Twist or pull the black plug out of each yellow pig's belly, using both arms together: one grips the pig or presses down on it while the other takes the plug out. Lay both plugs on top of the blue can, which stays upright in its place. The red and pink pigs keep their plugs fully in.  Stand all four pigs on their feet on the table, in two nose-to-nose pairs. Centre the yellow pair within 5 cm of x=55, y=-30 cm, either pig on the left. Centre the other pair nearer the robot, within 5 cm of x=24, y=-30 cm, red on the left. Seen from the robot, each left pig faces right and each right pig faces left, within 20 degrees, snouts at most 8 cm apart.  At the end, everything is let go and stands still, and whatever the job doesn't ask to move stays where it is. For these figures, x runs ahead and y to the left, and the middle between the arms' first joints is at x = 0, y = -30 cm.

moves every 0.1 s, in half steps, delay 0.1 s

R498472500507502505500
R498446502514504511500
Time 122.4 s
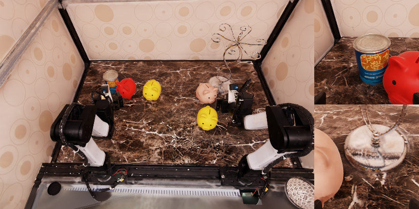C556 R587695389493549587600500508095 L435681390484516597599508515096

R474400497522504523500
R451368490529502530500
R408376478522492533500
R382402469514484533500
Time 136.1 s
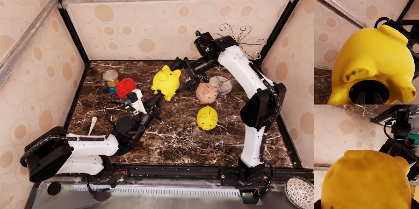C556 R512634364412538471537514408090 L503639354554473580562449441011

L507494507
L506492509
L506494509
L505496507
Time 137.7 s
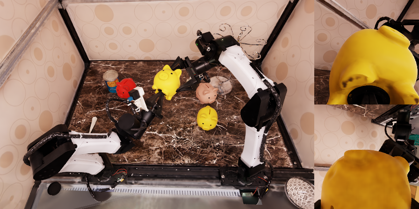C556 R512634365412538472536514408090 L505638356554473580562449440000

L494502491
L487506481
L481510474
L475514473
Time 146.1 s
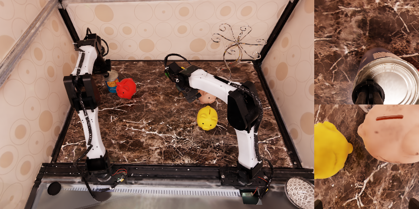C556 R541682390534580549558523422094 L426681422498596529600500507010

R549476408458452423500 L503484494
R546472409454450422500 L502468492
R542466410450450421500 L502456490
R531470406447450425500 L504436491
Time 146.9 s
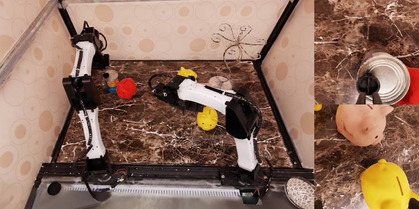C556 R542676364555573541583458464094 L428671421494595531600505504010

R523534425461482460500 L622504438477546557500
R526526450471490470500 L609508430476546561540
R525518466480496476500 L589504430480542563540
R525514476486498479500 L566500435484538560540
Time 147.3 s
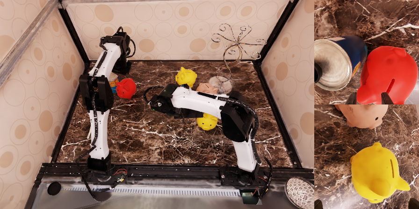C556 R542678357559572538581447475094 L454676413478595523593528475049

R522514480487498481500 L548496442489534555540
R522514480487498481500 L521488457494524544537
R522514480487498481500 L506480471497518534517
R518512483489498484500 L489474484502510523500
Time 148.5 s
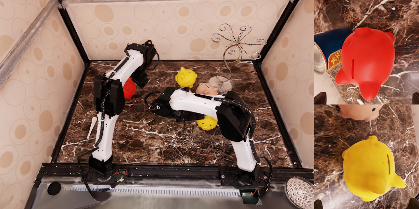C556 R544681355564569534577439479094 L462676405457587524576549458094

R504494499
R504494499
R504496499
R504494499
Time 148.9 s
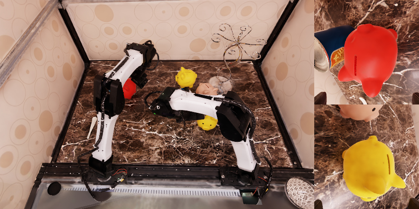C556 R544681355564569534577439479094 L462676405456587523575550457094

R504496499
R504496499
R504496499
R504496499
R504496499
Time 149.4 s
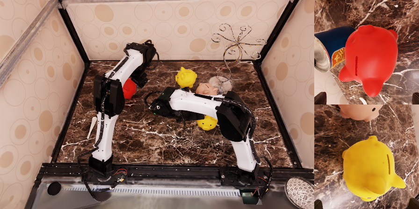C556 R544681355564569534577439479094 L462676405456587524576550457094

R504496499
R504496499
R504496499
R502496498
R502496498
R502496498
R502496498
R517506509 L497520506
R529516520498498498500 L491536513500498498500
R543532533 L484558517
R543546549504494503500 L477576522498496500500
R523554549508492510500 L475572524
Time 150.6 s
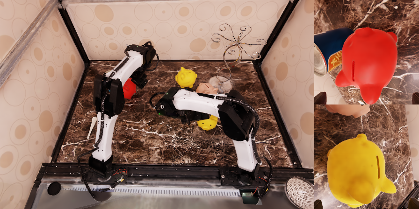C556 R555682355571565528570431483094 L461680406456587524576550458094

R497556548515492519500 L477566522
R479554545518492524500 L482562517
R474550542520494524500 L486562511
R470544539520494524500 L488556508
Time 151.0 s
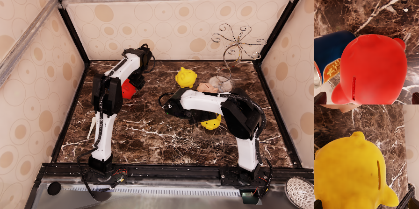C556 R560687355571565528570430486094 L458685409456586525577550460094

R470540541522496523500 L491554506494500501500
R470536539522496523500 L491550504494500501500
R470532539520498522500 L491548502494500501500
R468530539520498522500 L490548498492500500500
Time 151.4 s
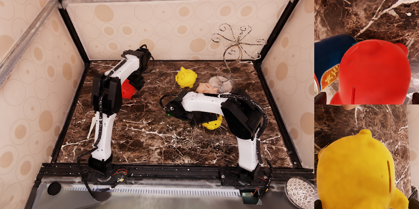C556 R561690356570565529570430487094 L457687410457586526577551460094

R468528539520498522500 L490546498492500500500
R466526536520498520500 L493542497492500500500
R466524536520498520500 L494540497492500500500
R466522538520498520500 L495540495492500500500
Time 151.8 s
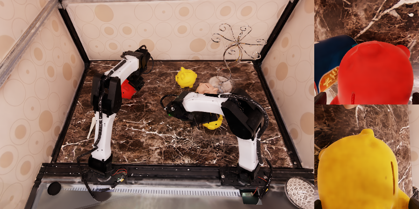C556 R562690356570565529570430486094 L456688411457586526577551460094

R466522538520498520500 L495540495492500500500
R464522536519498520500 L495540493490500500500
R467520534519498520500 L497534495492500500500
R470518529517498520500 L499524496494500501500
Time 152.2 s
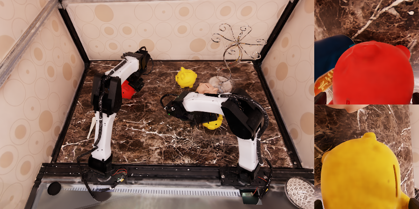C556 R561691357569566531572432485094 L456691410456587524576550459094

R473516525513500517500 L500510498
R476514520511500514500
R479512514510502512500
R482510511506502511500
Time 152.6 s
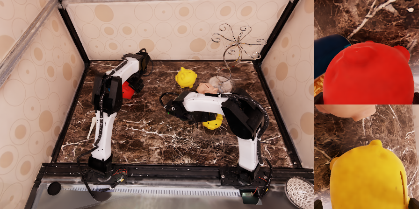C556 R560692359566566534574435483094 L455693410456587523576550458094

R486508508504502509500
R489508504501502506500
R489506502501502506500
R489506502501502506500
R491506502
R492506500
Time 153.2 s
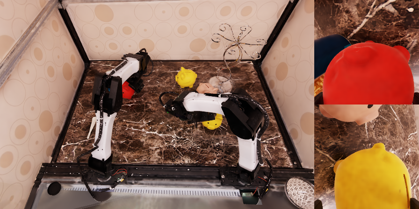C556 R559692360565567536575436482094 L455693410456587523576550458094

R494506499
R496506499
R496506499
R498504500
R498504500
R498504500
R498504500
R498504500500500502486 L500500500500500498487
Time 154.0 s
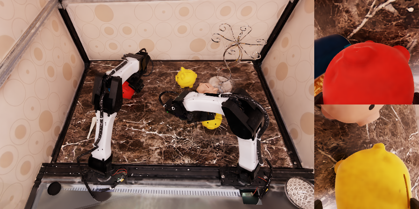C556 R558692361565567536576437482094 L455693410456587523576550458094

R498504500500500502486 L500500500500500498487
R496506499500500502492 L500500500500500500489
R492510500 L500500500500500500490
R492510500 L500500500500500500491
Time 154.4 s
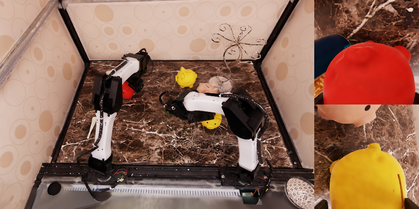C556 R559691361566566536575436482082 L455693410456587523576550458091

R494510501 L500500500500500500491
R494510501
R494510501
R494510501
R494510501
R494510501
R494510501
R494510501
R492510500
R498502500
R502492498
R502494498
R500494498
R500494498
R502496498
R502496498500500500513
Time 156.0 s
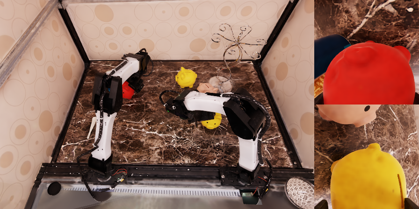C556 R559691361565567536576437481082 L455693410456587523576550458091

R502496498500500500513
R505494497498498498507
R507492495
R509492496
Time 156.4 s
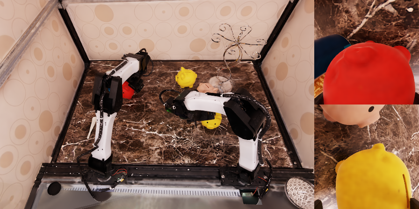C556 R558692361562569536578440480094 L455693410456587523576550458091

R509494494497498495500
R505488493497498495500
R500482490497498495500
R485464483497500493500
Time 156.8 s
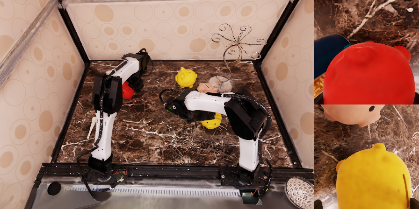C556 R557692361562570535578441480094 L455693410456587523576550458091

R470446476499500494500
R455438471500498492500
R454442463498498487500
R476462467495500483500
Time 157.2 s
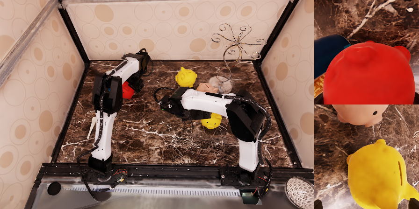C556 R549685359558572537581445480094 L455693410456587523576550458091

R495476475496502481500
R508484481496504481500
R505484487497502483500
R502486492499500485500
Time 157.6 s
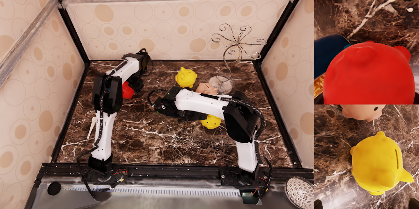C556 R545681355560572535580444480094 L456693410456587523576550458091

R502488492499498485500
R503490494499498484500
R505492495499498484500
R507494497499496484500
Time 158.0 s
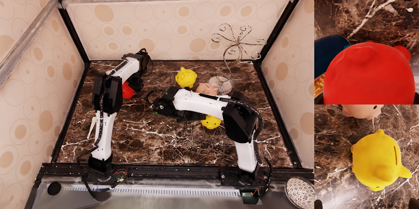C556 R544680354560572534580444479094 L456693410456587523576550458091

R509494498499496485500
R510494500499496485500
R508494500499496485500
R508494502500496488500
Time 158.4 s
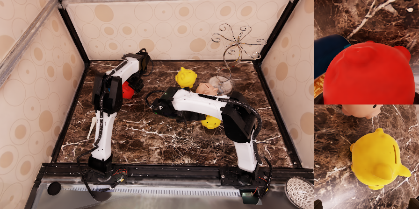C556 R544680353561572534579442480094 L456693410456587523576550458091

R506494503502498490500
R505492505503498494500
R506494503
R506496501
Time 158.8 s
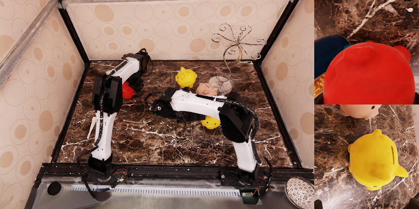C556 R544680354563569535577440481094 L456693410456587523576550458091

R504496499
R504498499
R505498497
R505498497
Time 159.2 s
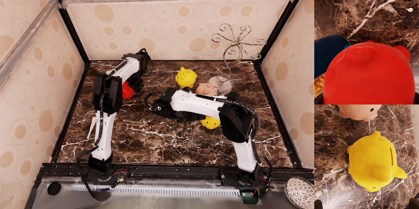C556 R545680354563569536577439480094 L456693410456587523576550458091

R505498497
R505498497
R503498496
R503498496
R503498496
R505498497
R505498497
R505498497
R503498496
R503498496
R502498498
R517506507
R529512516498498498500
R545522531498494500500
R545524550503492505500
R537534560510492512500
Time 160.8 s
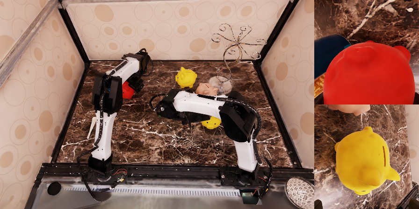C556 R552682353568566531572432484094 L456693410456587523576550458091

R526542566513490517500
R509544557515490517500
R498542551517490520500
R488536542519492520500
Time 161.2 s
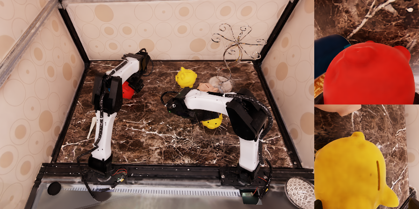C556 R562687357569566530571431487094 L456693410456587523576550458091

R486532538519494518500
R483524537519494518500
R485520538517496518500
R483516537517498516500
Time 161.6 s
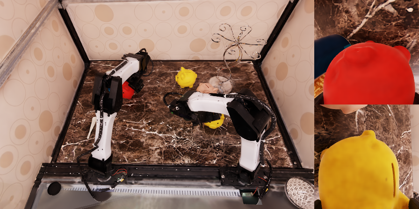C556 R564691357567566532572432489094 L456693410456587523576550458091

R483516535517498518500
R481518533515498515500
R482516531515500515500
R478514530515500517500
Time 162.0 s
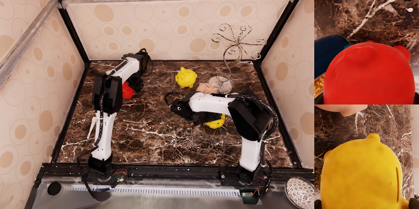C556 R565692358567566533573432489094 L456693410456587523576550458091

R478514528515500517500
R478512528515500515500
R478512528513500517500
R476512528513500517500
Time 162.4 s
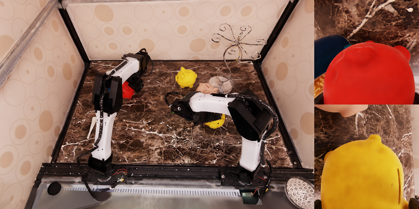C556 R565692359567566534573432489094 L456693410456587523576550458091

R477510526513500515500
R477508522513500515500
R480506517510500512500
R485506513508500510500
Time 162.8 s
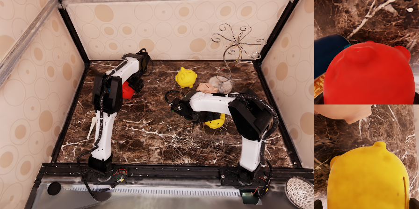C556 R564693361565567536575435487094 L456693410456587523576550458091

R490504508505500507500
R493506505
R494506501
R496506499
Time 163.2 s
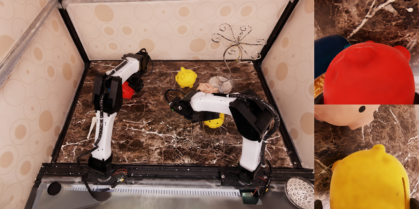C556 R563692362563568538576437485094 L456693410456587523576550458091

R496506499
R496504499
R496504499
R498504500
R498504500
R498504500
R496504499
R498504500
R498504500
hold
R498502502500500500487
R498502502500500500487
R496504499500500502491
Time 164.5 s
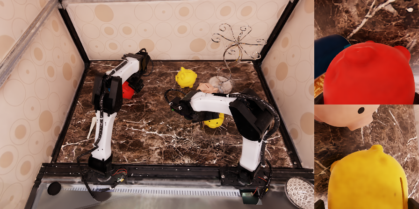C556 R564692362564567538576436485085 L456693410456587523576550458091

R494506499
R496506499
R496506499
R496506499499502504507
R494506499
R494506499
R494506499
R496506499
R496506499
R496506499
R494506499
R500506500499502504514
R506506503499502504511
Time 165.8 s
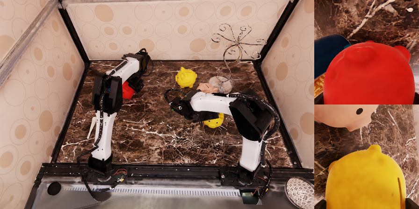C556 R564692362564567538576437485086 L456693410456587523576550458091

R510506502500502502507
R514504501
R513504498
R511506498
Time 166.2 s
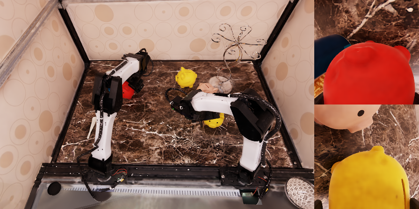C556 R564692363562568539577438484094 L456693410456587523576550458091

R510506500
R512506500
R511508498
R511506498
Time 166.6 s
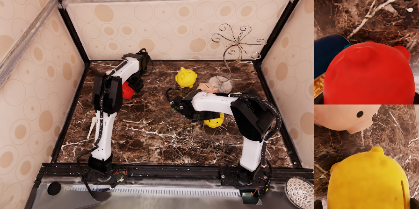C556 R564693363562568539577438484094 L456693410456587523576550458091

R509506496
R507506495
R507506495
R507506495
R507506495
R507506495
R507506495
R507506495496502499486
R507506495496502499486
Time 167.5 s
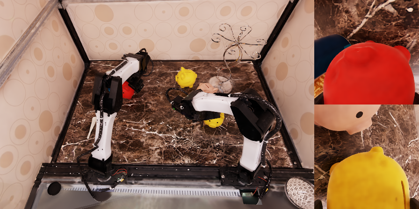C556 R565692363563567540576438484089 L456693410456587523576550458091

R505508495496502501492
R505510495496502501494
R505510495496502501494
R505510495496502501494
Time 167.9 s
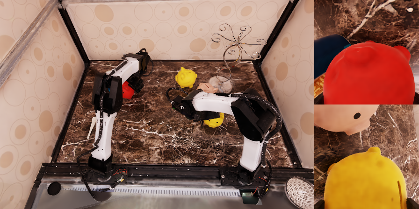C556 R565692364563567540577438484087 L456693410456587523576550458091

R505510495496502501505
R505510495
R505510495
R505510495
R505510495
R505510495
R505510495
R505510495
R503502496
R502494498
R502494498
R502494498
R502494498
R502494498
R502494498496502499514
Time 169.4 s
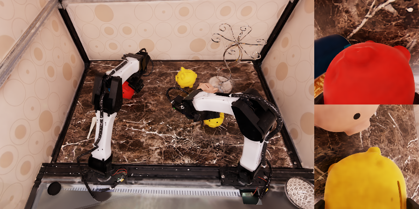C556 R565692364562567540577438484087 L456693410456587523576550458090

R502494498496500499509
R502494498496500499506
R505494497
R505494497
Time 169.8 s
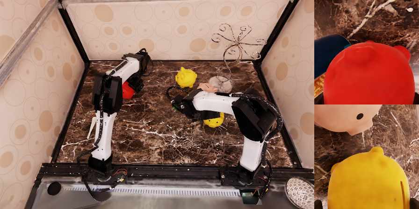C556 R564693364561569539578440484094 L456693410456587523576550458090

R505494497
R501488494
R496482491
R477462481
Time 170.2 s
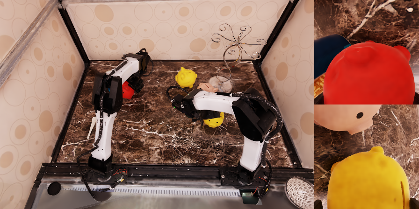C556 R564692363561570538578440485094 L456693410456587523576550458090

R464444475
R450436464502500492500
R450440456500500490500
R473460460499502485500
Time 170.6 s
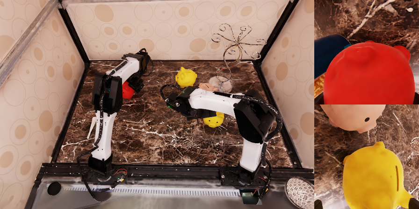C556 R555685361557572539581444484094 L456693410456587523576550458090

R492478468497502483500
R507486477497504483500
R503486484499502485500
R498486489500500488500
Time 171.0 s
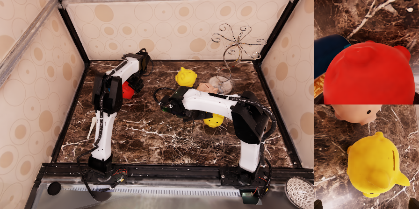C556 R551681356559572537580442484094 L456693410456587523576550458090

R498488491502498488500
R498490491503498486500
R501492494503496486500
R503492496502496488500
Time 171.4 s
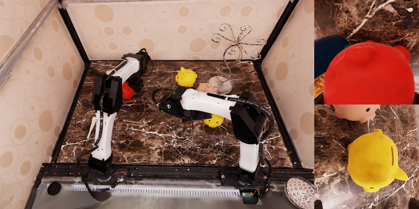C556 R550680355560572536580442483094 L456693410456587523576550458090

R506494499502496488500
R506494499502496488500
R506494499502496488500
R506494499502496488500
R506494501502496488500
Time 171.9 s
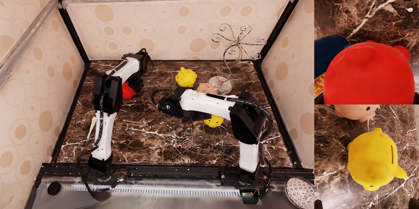C556 R550680354560571536579441484094 L456693410456587523576550458090

R503494505502498490500
R503494507503498494500
R501494504
R502496502
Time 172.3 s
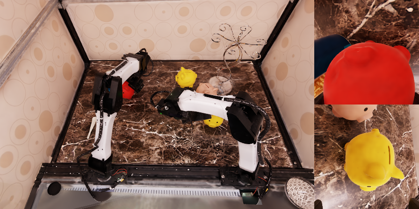C556 R550680355563569537577438484094 L456693410456587523576550458090

hold
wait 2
R510508510
R522514521500502502500
R536524536
